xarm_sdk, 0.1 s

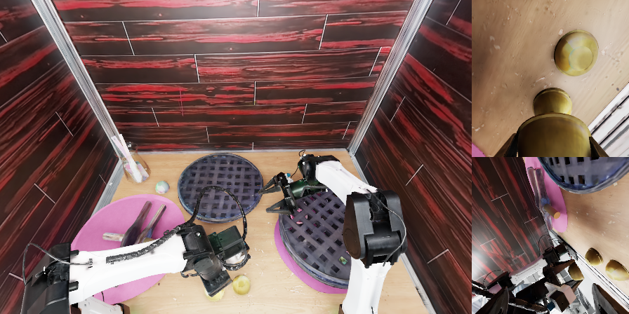R 335 -102 176, -15 92 -35, -32 -39 -86, 76. L 131 52 92, 5 -9 -99, -84 -54 0, 59. Camera -75 -27 796, 70 3 -71, 2 -100 -3
right.set_servo_cartesian([335.2, -102.1, 175.7, -112.2, 20.9, 1.1])
right.set_gripper_position(686)
left.set_servo_cartesian([131.0, 52.0, 92.0, 179.7, -6.0, -57.0])
left.set_gripper_position(530)

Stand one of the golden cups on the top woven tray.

right.set_servo_cartesian([335.2, -102.2, 175.5, -112.2, 20.9, 1.1])
left.set_servo_cartesian([186.4, 19.8, 117.8, 177.2, -29.1, -45.3])
left.set_gripper_position(525)
